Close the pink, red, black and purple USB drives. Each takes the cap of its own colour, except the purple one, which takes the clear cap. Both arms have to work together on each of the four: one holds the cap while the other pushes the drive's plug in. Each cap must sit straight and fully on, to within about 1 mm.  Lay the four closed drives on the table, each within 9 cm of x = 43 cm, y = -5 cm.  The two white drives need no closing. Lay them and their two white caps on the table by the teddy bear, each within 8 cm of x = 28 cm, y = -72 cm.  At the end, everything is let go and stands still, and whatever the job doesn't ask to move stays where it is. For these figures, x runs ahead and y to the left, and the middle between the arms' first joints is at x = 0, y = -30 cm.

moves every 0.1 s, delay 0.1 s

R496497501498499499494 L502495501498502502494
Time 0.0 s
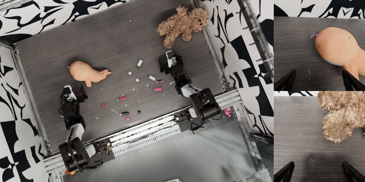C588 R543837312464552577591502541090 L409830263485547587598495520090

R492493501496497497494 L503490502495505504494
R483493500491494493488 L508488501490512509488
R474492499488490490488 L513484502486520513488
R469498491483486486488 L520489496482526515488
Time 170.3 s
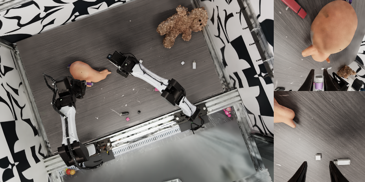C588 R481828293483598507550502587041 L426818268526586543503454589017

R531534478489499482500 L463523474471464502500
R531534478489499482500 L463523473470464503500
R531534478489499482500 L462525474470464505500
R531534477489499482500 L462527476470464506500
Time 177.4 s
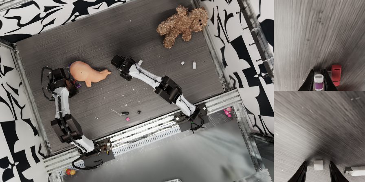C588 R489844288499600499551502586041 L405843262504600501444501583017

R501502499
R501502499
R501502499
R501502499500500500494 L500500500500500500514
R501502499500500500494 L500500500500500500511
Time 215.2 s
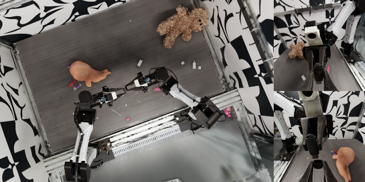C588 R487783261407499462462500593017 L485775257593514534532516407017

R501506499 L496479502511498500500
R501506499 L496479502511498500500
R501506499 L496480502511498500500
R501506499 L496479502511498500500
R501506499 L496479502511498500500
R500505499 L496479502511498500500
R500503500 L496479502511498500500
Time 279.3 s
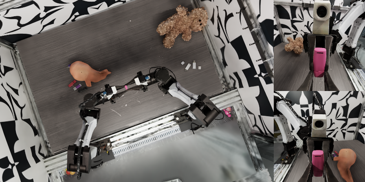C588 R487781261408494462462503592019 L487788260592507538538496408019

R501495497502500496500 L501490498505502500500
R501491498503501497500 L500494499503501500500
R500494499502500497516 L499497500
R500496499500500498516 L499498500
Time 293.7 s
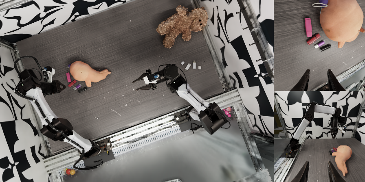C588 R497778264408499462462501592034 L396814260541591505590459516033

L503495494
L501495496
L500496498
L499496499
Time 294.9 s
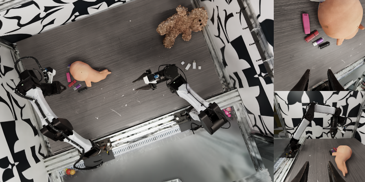C588 R497778264408499462462501592034 L397813258542591502589458516033

L500499499
L500499498
L501500498
L501500498
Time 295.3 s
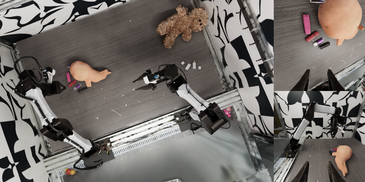C588 R497778264408499462462501592034 L397813259542591503590459515033

L501500498
L501500498
L501500498
L501500498
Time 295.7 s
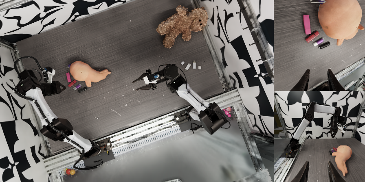C588 R497778264408499462462501592034 L397813259541591503590459515033

done
